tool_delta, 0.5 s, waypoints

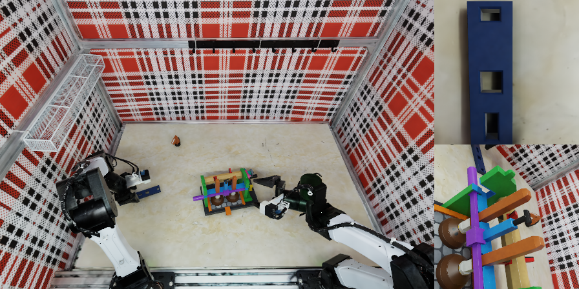R 136 709 369, -90 26 36, 1 -79 61, 78. L -335 845 434, 33 94 11, 38 -2 -92, 57. Camera 886, 0 77 64, 100 0 0

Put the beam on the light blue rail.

R500500500500500500501 L501494529503501501492
